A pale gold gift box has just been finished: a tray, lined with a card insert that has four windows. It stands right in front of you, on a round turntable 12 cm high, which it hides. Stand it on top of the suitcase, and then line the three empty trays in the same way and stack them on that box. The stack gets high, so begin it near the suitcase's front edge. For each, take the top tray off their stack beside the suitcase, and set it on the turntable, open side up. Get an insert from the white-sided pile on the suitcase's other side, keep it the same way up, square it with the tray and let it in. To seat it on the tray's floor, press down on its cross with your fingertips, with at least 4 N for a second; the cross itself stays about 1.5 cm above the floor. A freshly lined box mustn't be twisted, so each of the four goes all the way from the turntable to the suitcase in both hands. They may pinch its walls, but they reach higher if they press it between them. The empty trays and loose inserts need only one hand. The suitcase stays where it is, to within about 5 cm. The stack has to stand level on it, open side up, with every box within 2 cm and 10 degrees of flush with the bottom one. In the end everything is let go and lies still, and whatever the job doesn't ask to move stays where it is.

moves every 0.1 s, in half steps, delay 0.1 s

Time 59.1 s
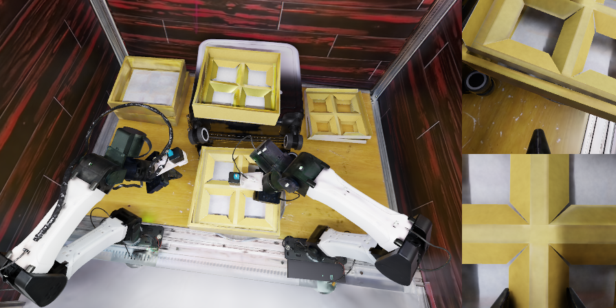C562 R520686317467593514510489599045 L465677324568571520527501404000

R496526499499502508490
R496524500498502512490
R494516503492500519490
R492510501487500526490
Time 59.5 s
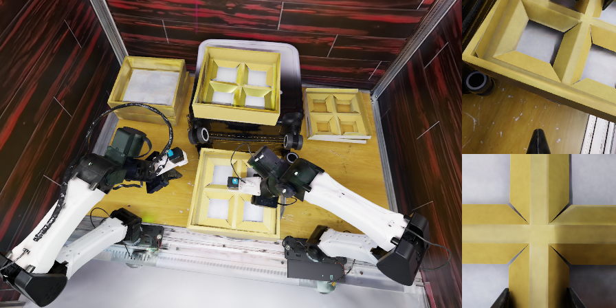C562 R520693316466593512512491599045 L465677324568571520527501404000

R492508503487498526490
R490506499491494523490
R490504499495492521490
R490498499498492518490
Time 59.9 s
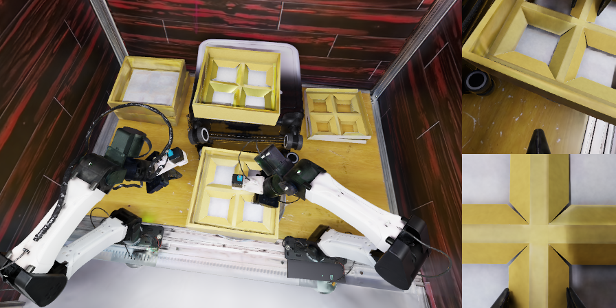C562 R521697317459591507515499599045 L465677324568571520527501404000

R492498501500494514490
R494500503501494512490
R498504502501494508490
R500504502501496506490
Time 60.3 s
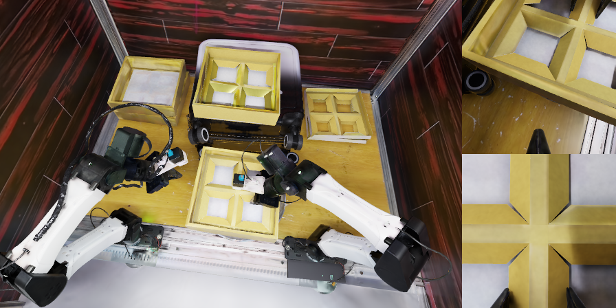C562 R520697317455589506514500599045 L465677324568571520527501404000

R500504500
R502504500
R502504500
R502504500
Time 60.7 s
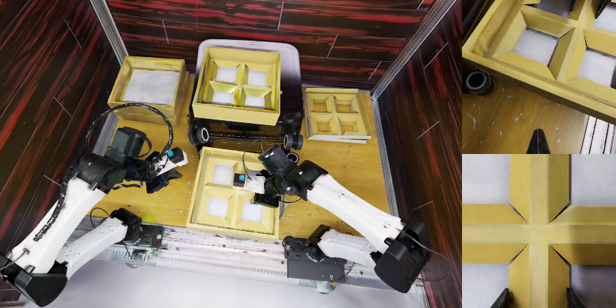C562 R520697317454588506514500599045 L465677324568571520527501404000

R502504500
R502504500
R502504500
R502504500
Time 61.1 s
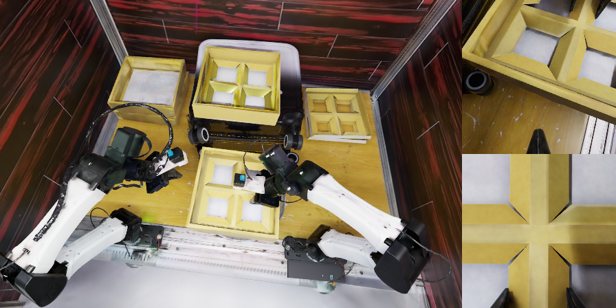C562 R520697317453588506513500599045 L465677324568571520527501404000

R502504500
R502504500500498500514
R502504500500498500512
R504504498498498498509
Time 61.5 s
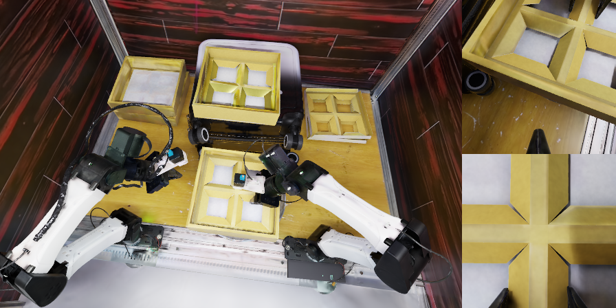C562 R519697318452587507513499599057 L465677324568571520527501404000

R505504493
R505504495
R507504495
R501490496
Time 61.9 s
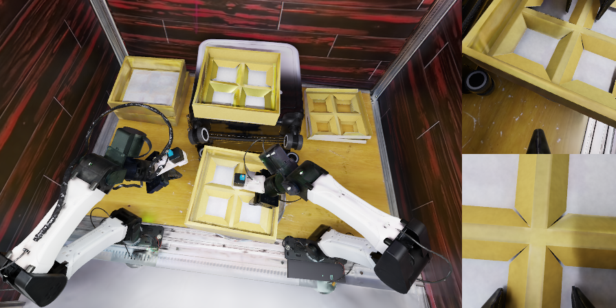C562 R519697318451587506512499599057 L465677324568571520527501404000

R498474498
R484458500500502498460
R470446504502504500460
R455452510504504503461
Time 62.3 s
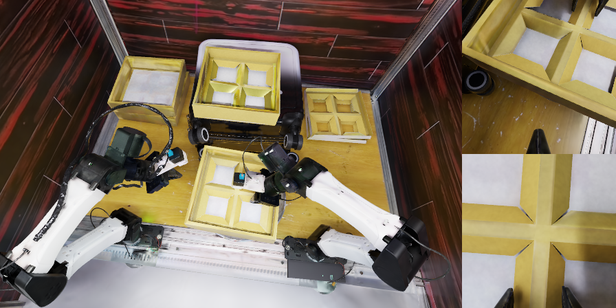C562 R518693317453588505511500599019 L465677324568571520527501404000

R453478508500506500482
R451484510500506502500
R445478515505506505500
R449486514505506507500
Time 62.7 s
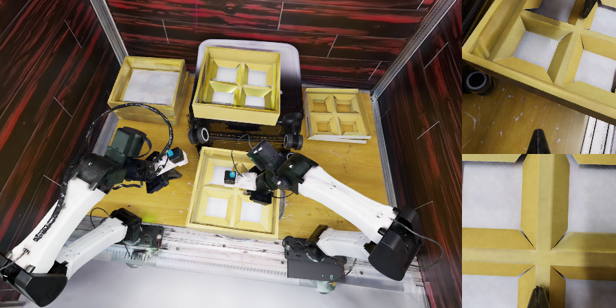C562 R513693317457590503511502599000 L465677324568571520527501404000

R455494514505506509500
R467506512505506507500
R475518511505506505500
R490528503500506500500
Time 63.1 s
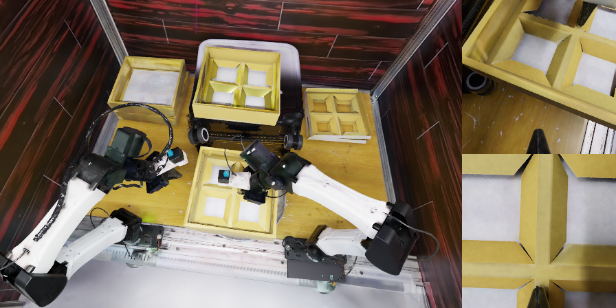C562 R509693318455589504512501599000 L465677324568571520527501404000

R502536498497506494500
R507542495495504489500
R511548493492504485500
R513550490492504485500
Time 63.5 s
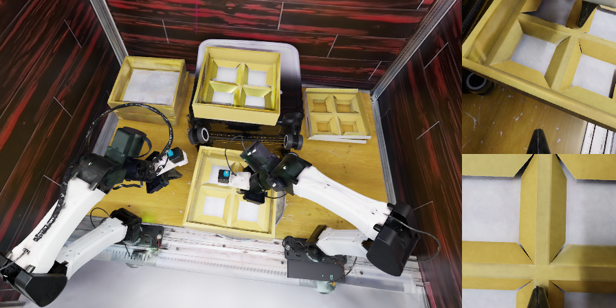C562 R509693318454588506512500599000 L465677324568571520527501404000

R517550488490504483500
R521552487490504481500
R524556485487506479500
R530558482487506477500
R528558482487506477500
R528558482487506477500
R528558484487506477500
R528558484487506477500
R528558484487506477500
R528558484487506477500
R528558482487506477500
R528558484487506477500
R528558484487506477500
R528558484487506477500
R528558484487506477500
R528558484487506477505
R528558484487506477500
R528558484487506477500
R528558484487506477500
R528558482487506477500
R528558484487506477500
R528558484487506477500
R528558484487506477500
R528558482487506477500
R528558484487506477500
R528558484487506477500
R528558484487506477500
R519546488490504483500
R511534493493504489500
R508506501498506496500
R505478507501508506500
R505480507500508504500
R523460507503514508500
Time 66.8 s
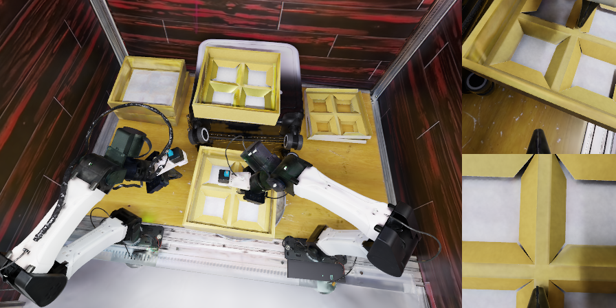C562 R509693318453588506512500599000 L465677324568571520527501404000

R543440507505518511500
R555424507506522515500
R561422500508524519500
R563432492506522519500
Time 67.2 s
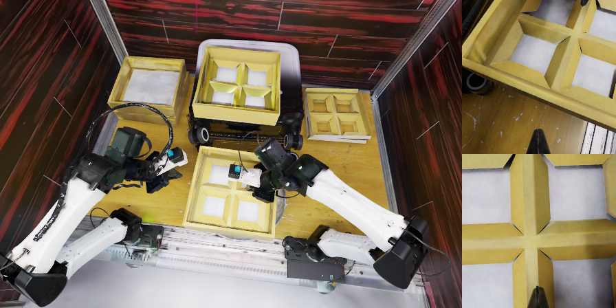C562 R518686320451586513523498597000 L465677324568571520527501404000

R567436486505522522500
R545456486502514518500
R548472482500512516500
R554482481500514518500
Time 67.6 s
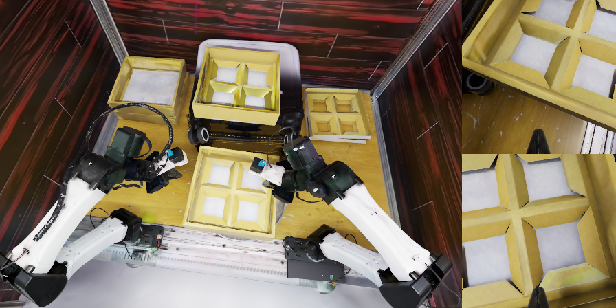C562 R529679319447582521535498594000 L465677324568571520527501404000

R563482484504516520500
R564488480507514523500 L502516502
R560500478509512523500 L504530503
R540504479506506519500 L504532501
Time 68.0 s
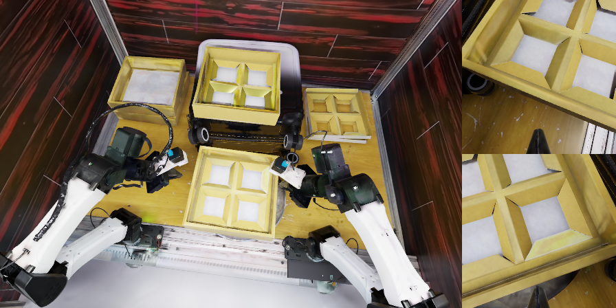C562 R543680318446578532551500586000 L465678325568571520527501404000

R509524479508496517500 L510544503
R488540485508490515500 L515550506
R487542494508492513500 L515548506
R477518509511496511500 L523530505
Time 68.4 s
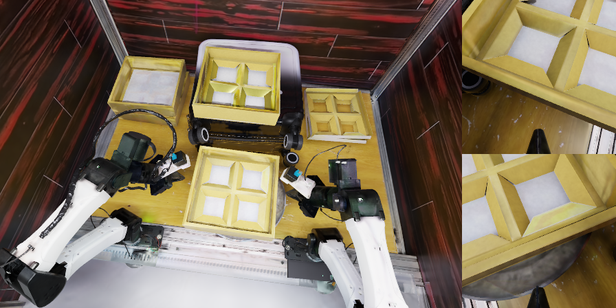C562 R546690314443576531552505585000 L466686325567572519527500404000

R464496519517498510500 L535512504
R454484520515500508500 L540506501
R457480524513506506500 L536508501
R471476530511512507500 L523508507498492502500
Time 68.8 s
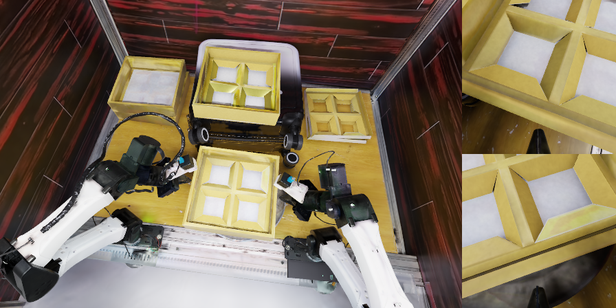C562 R540691313440574529546502589000 L472686324568570519525502403000

R481478529509514507500 L517508508498492502500
R481478527509512509500 L517504504
R470466518512498519500 L525492493499508488500
R461454513514488529500 L536476483497520476500
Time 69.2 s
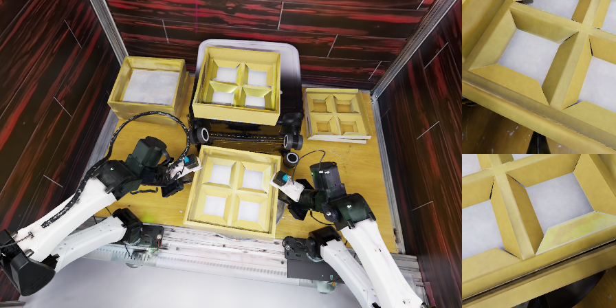C562 R540692314443576531551502586000 L472687325566572522529502404000

R461454511514486531500 L536476483497520476500
R461454509514486529500 L536476481497520478500
R461454509515486526500 L536478479498520480500
R463452511515486526500 L536478479498520480500
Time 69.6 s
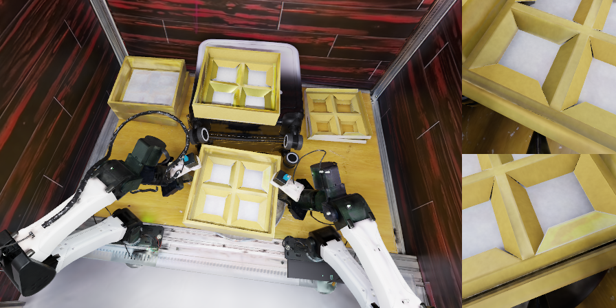C562 R539692314442575531551504586000 L472687326566572521529502404000

R463452511515486526500 L536478479498520480500
R463452511515486526500 L536478479498520480500
R461454509515486524500 L536478479498520480500
R461454509515486524500 L536478479498520480500
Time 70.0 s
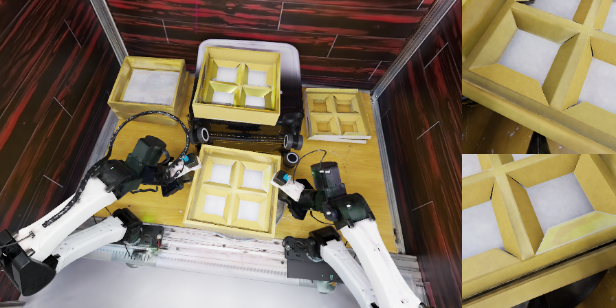C562 R539692314442575531551504586000 L472687326566572521529501404000

R463452509515486524500 L536476479497520478500
R451428512522486530500 L540456483501520476500
R439404514530486532500 L547436486504522471500
R440380518531488534500 L547410488504518469500
R443356525529492537500 L547386490502514468500
R445360531529492539500 L547400486502516468500
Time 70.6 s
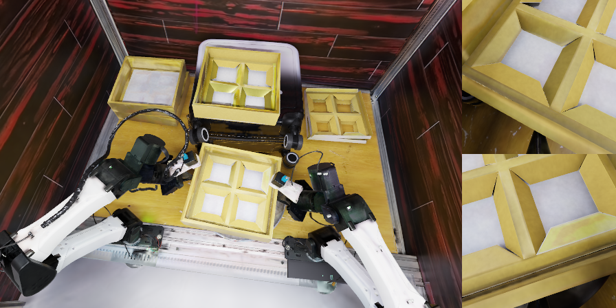C562 R539689313443576531551504586000 L472683326566571523531502405000

R446340537529492541500 L545384488500512466500
R443364531529488541500 L545406488500514468500
R444338535527488541500 L545380492500512468500
R443362527527486541500 L545408486498516470500
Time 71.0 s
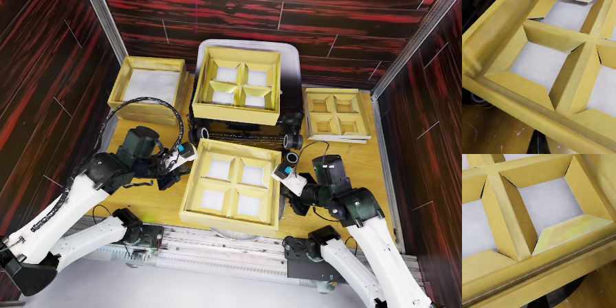C562 R539680315444575534554503584000 L472672328568568526535501406000

R443334529527486541500 L543388487497514472500
R442358523527484541500 L542418479495516474500
R443330525528484543500 L540398479493514475500
R442358519528484543500 L539430473491518479500
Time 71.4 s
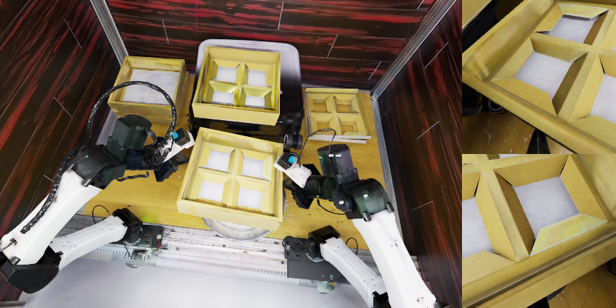C562 R539670318444575535557503582000 L473659330571563532539503408000

R441376515525482541500 L538450469490522481500
R440404507525480541500 L538480467488524483500
R442410505525480539500 L538492465486524486500
R442410507525478539500 L538490465486524486500
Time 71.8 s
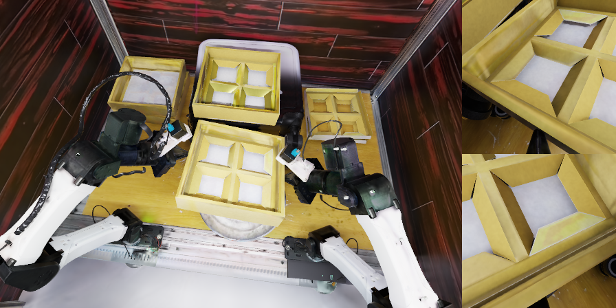C562 R539665319444574537558503581000 L473654331571562534541503409000

R442410507525478539500 L538490465488524485500
R442410507525478539500 L538490465488526485500
R442410507525478539500 L538488465488526485500
R441368509525480541500 L538446467488522483500
R441368509525480541500 L538446467488522483500
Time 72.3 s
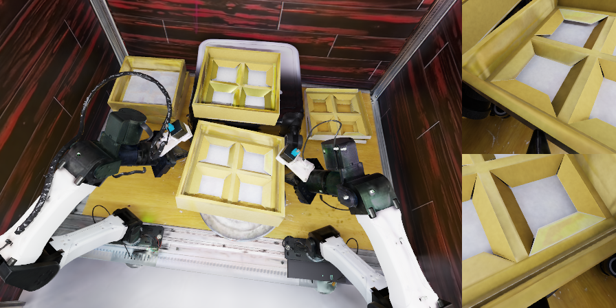C562 R539664319444574536558504581000 L473654331571563533541502409000

R439332512526484543500 L538408469489518479500
R440360507526484543500 L538436465488522481500
R441338509524484543500 L538418467486520482500
R440368506523482539500 L540448465484522484500
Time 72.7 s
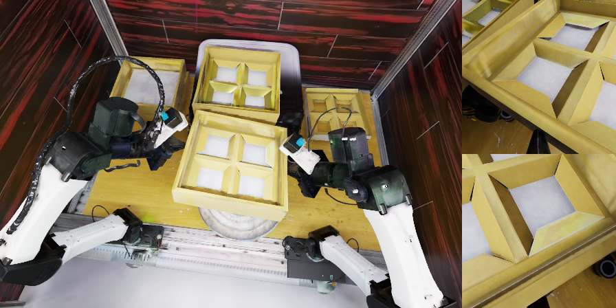C562 R538653320443572540561504580000 L472641332572559537544502410000

R440344507521484540500 L540426467482520482500
R440340520521484542500 L542420479482520482500
R442356519523484539500 L542436481482522482500
R441360532523484539500 L545438492482522482500
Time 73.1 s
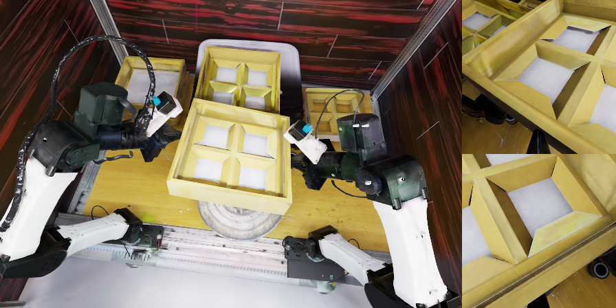C562 R538639323443570542563505578000 L472627334572556542549501413000

R445380547519484540500 L547464504478524483500
R446380569519486542500 L550458526479524480500
R447402557519482540500 L552474514479528480500
R445418557521478538500 L554486515481530480500
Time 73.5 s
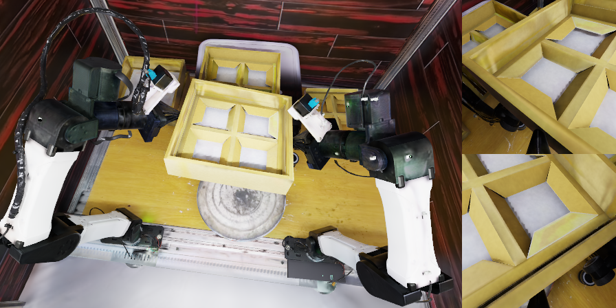C562 R538633333444570545568508573000 L472623344570557544555497417000

R443424564523478537500 L557490519485532478500
R442416564529476541500 L559486521489532473500
R441416576531476540500 L562482530493532473500
R442418582533476538500 L567480538496530470500
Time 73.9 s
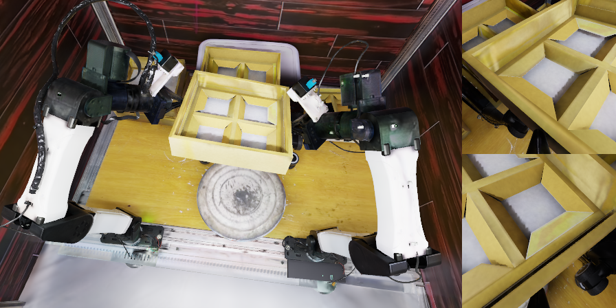C562 R539635344444570544571513570000 L473626355569559542558491419000

R440418580533474538500 L569478540498530470500
R438420580535474538500 L572478541498530470500
R436420581535474538500 L574476543498532468500
R435418577535474538500 L576474541498532468500
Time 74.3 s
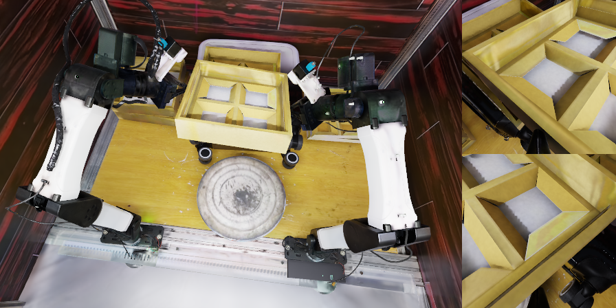C562 R540637359444568547573514567000 L474628369568558545560490421000

R431416579533474538500 L578476541498532468500
R431416577533474538500 L581478538496532468500
R429416573531474538500 L583478534496532468500
R427420574531472538500 L585482534496534468500
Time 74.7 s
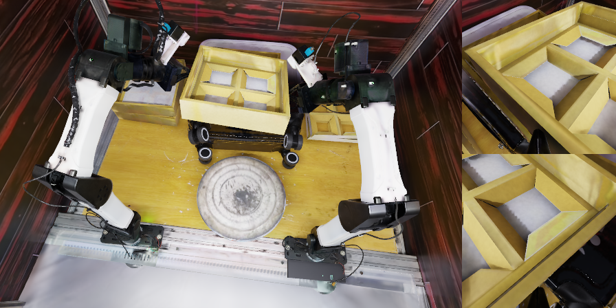C562 R541639373444566550575514565000 L475629384569554548563488423000

R425420574529470539500 L587486533494536468500
R421420562529468539500 L587486521494538468500
R418426557529466539500 L589494517494540468500
R417430547529466539500 L590500507492540469500
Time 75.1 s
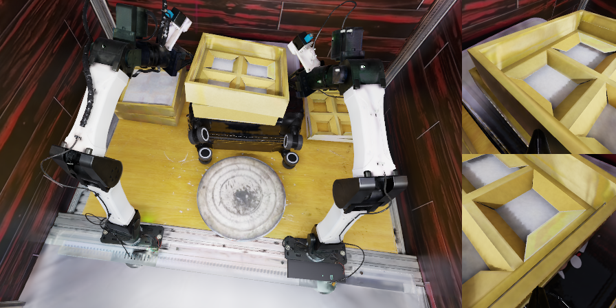C562 R542641387443564552576516563000 L476631397570551550564485425000

R415424529529466537500 L590496491494542470500
R414428521529462535500 L588502481495544472500
R415428513528460533500 L587504473495546476500
R414428505528458533500 L588502465495548476500
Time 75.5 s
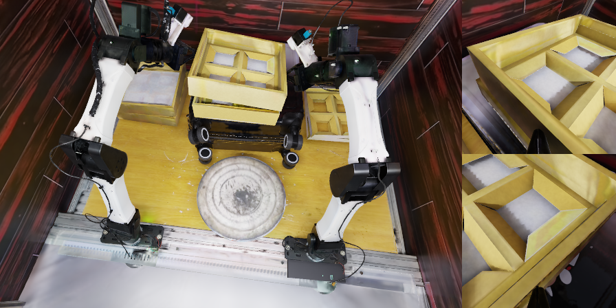C562 R542644394442562552575518563000 L477633404572549550564483425000

R413436497528458531500 L588510461493548479500
R412438491528456531500 L585512453494550481500
R412440487528456529500 L584510449496550480500
R411444485528458529500 L586514447496548480500
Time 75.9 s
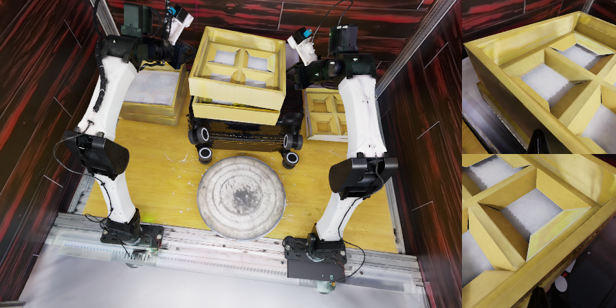C562 R542646396439561551573518565000 L477636407574548548562483423000

R413448485526460529500 L586516445494546481500
R413448483524462529500 L585516441492544481500
R415436478526462529500 L585508437494544481500
R414432476526464527500 L585506435494542481500
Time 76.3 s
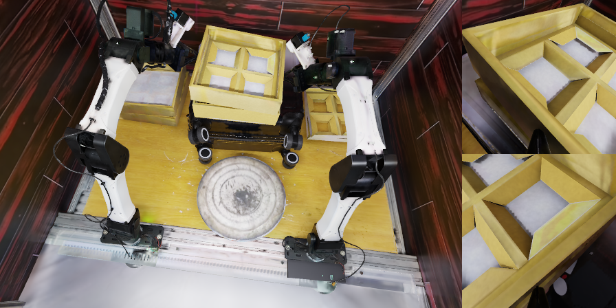C562 R542650398438560550572519567000 L477640408574549547561482423000

R414432473525464525500 L586496433494544481500
R416432470523466523500 L586484429496544480500
R416432470521466524500 L588474428498544480500
R416432470521466524500 L588474428497544478500
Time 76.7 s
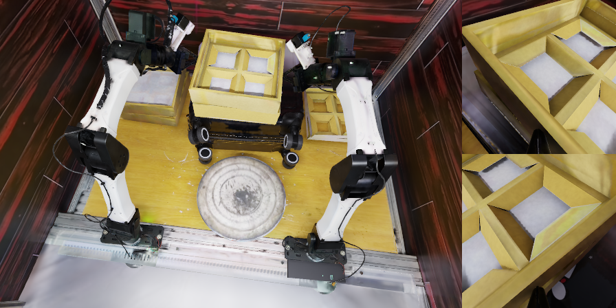C562 R542650398437559551572519567000 L477643409573550546561481423000

R416432470521466524500 L588474428497544478500
R416432470521466524500 L588474428498544480500
R416432470521466524500 L588474428498544480500
R416432470521466524500 L588474428497544478500
R416432470521466524500 L588474428497544478500
R424440473521468522500 L578476434498540480500
R433446476519472520500 L571478441498538482500
R455462481518478516500 L549486458498530486500
R476478489514486512500 L527492474499522488500
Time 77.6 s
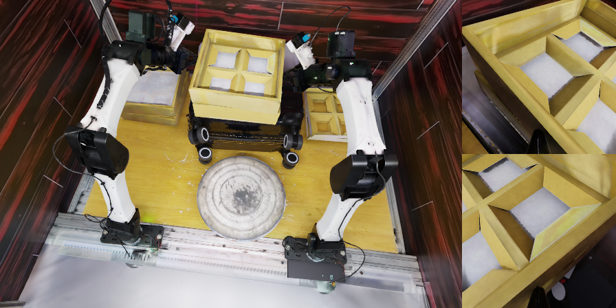C562 R542650398437558551571518568000 L477643409573550546561481423000

R505486489511490509500 L502492484499518490500
R531488490509498505500 L475496493499510494500
R555480491510504501500 L458504503498502500500
R575478491510510499500 L449512510495494505500
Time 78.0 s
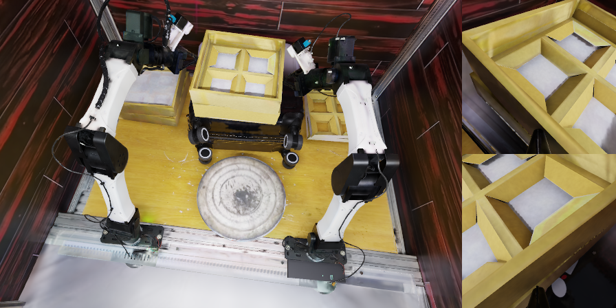C562 R546655398436559549571521568000 L474642409576548544559480421000

R567468488510510499500 L455514510495494505500
R563476488508512497500 L468528516491490507500
R559486491505516495500 L471544524489484511500
R568498493503520494500 L470556534488478514500
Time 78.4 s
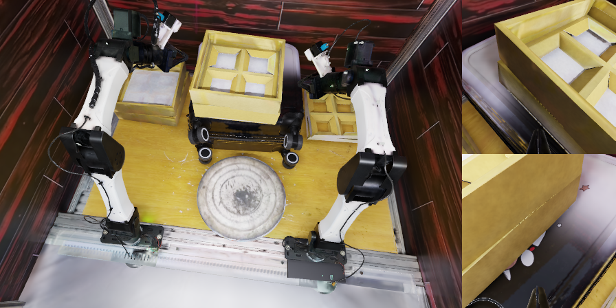C562 R559658397441561553577521561000 L467643411572550548563481425000

R552492495505516493500 L476552531487480512500
R557492501507518491500 L472560536485478512500
R561494502509520489500 L469568540483474512500
R575500505506526487500 L463574545484470514500
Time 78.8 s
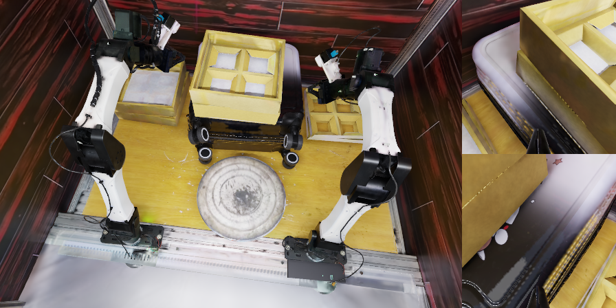C562 R568664396448566554583522552000 L464648415564556553571482432000

R562490508508522487500 L469562538487476512500
R560490511508522487540 L469562540488474514540
R562498512508524487540 L467564542490472513540
R574512511504528487540 L466570547488468514538
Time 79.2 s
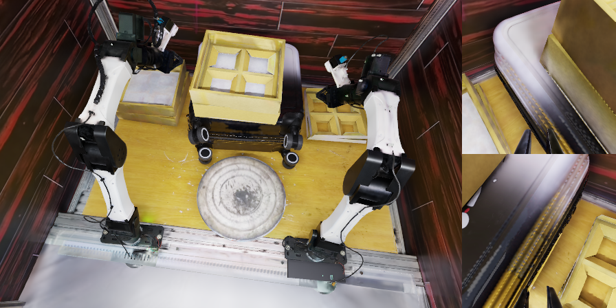C562 R578670396458571557589519543040 L459655419554562557580484442039

R562500510507524489540 L472560538489476511513
R560500515506526487539 L474564537489474511506
R561510517506526487520 L475566539490472513500
R569524518502530488500 L475570541490470515500
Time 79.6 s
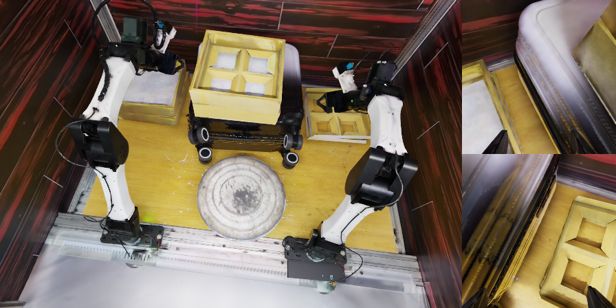C562 R587676395468575558594515532086 L455661424543567561587487453052

R561512517505526489500 L480562535491476511500
R561514521504528487500 L482564534491474511500
R563528522502530488500 L488564534494472513500
R571544521500532488500 L489574538492470515500
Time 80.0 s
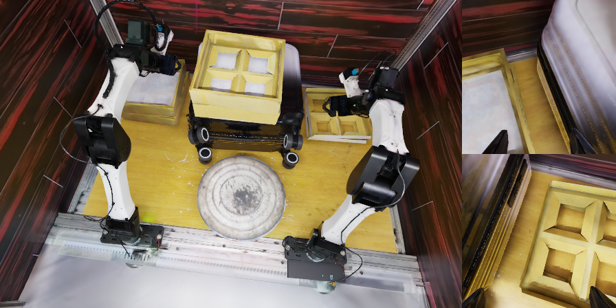C562 R595682395479579558597511521086 L451668429531571563593491465052

R561534521501528490500 L492568531491476511500
R559530521503526490500 L489570528491476511500
R553522522505524489500 L489558526493478511500
R551520522505524489500 L493548525497478510500
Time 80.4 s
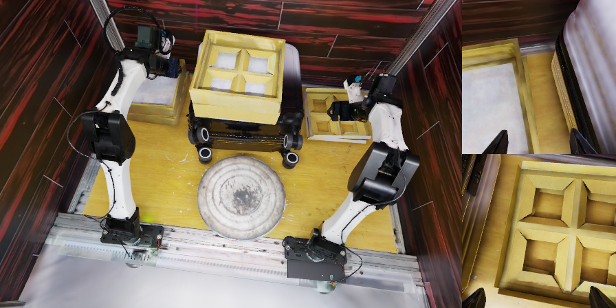C562 R603690394489582556599507510086 L449676432520575563597495476052

R549520522505522491500 L497546523495482509500
R543514521505520491500 L499542520497484508500
R535506520505518493500 L498532518499486506500
R531502518507516495500 L498524514499488506500
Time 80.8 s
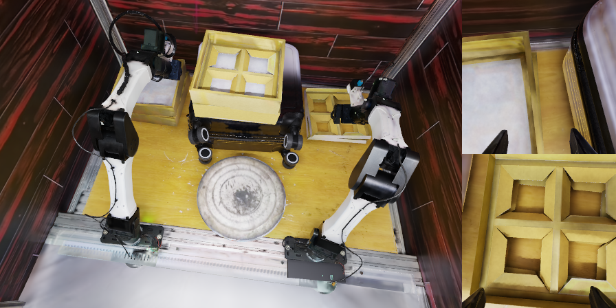C562 R608695395496584554600503502086 L449682434513577562598498483052

R529500519507514495500 L502522514500490504500
R529502519507514495500 L502524514499490504500
R527502519507512495500 L504526514499492504500
R524502517505512495500 L502528514499492504500
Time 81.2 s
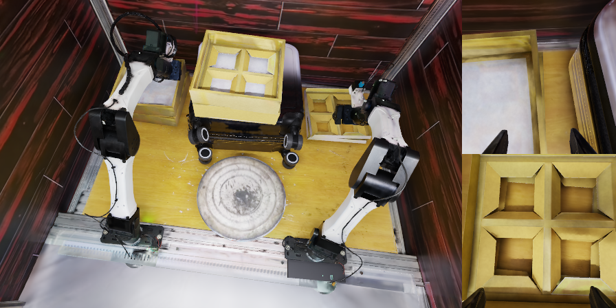C562 R610697395499584554600502499086 L448683435509578562599499487052

R522500517508512497500 L503524512499492504500
R518494518508510497500 L503518512500494504500
R516490518508508497500 L505514509
R514488518508508499500 L507512509
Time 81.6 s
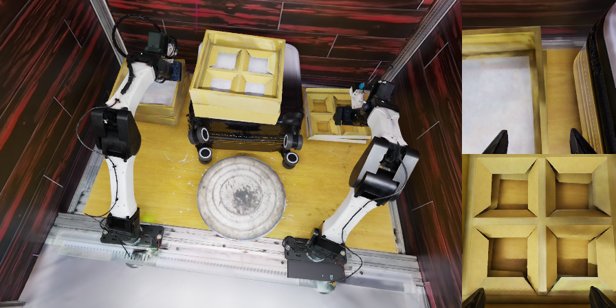C562 R611699394501585553600501497086 L448685436507578562599500489052

R512488519508506499500 L507512509
R512486519510506499500 L507512507
R512484517510506497500 L507512507
R508484515508504497500 L502506504
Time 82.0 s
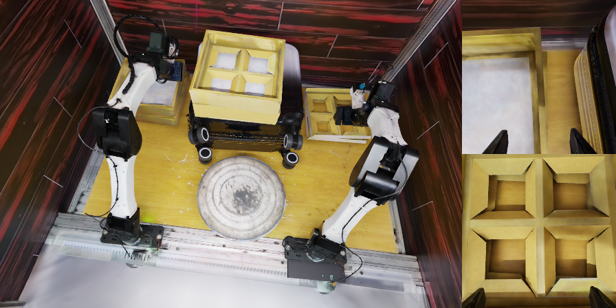C562 R612699396502584555600501495086 L449686436506578562599501489052

R505488509
R503490506 L498496502
R500492504 L498496502
R500494504
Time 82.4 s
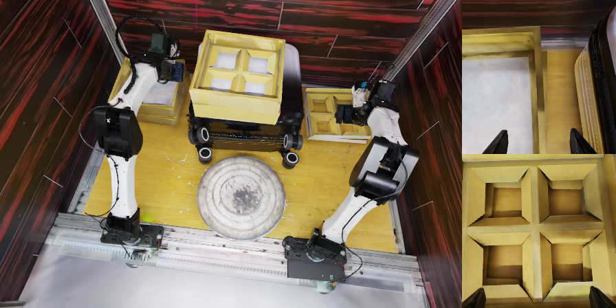C562 R613698397504583556600500493086 L449686437506578562599501490052

R500496502
hold
hold
hold
